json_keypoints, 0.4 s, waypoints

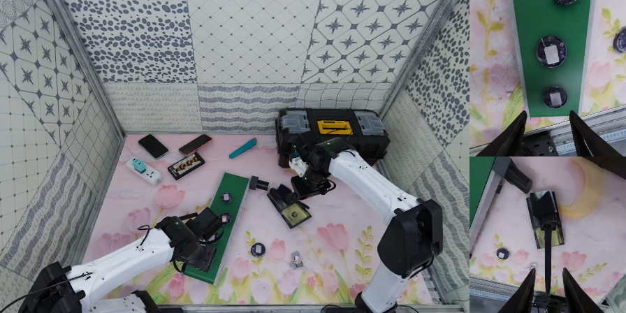R 328 -164 160, 11 4 -99, 32 -95 0, 37. L 157 165 86, 15 -6 -99, -35 -94 0, 60. Camera -111 59 887, 64 0 -77, 0 -100 0
{"right": {"points": [315.2, -168.8, 278.8, 319.3, -137.2, 159.7, 337.6, -191.0, 159.6]}, "left": {"points": [138.6, 171.4, 204.1, 143.0, 126.8, 85.7, 171.1, 202.2, 85.7]}}

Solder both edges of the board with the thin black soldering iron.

{"right": {"points": [321.6, -167.0, 236.4, 323.6, -135.2, 117.2, 342.2, -189.7, 116.9]}, "left": {"points": [138.5, 171.5, 204.2, 143.1, 127.3, 85.8, 170.9, 201.7, 85.8]}}
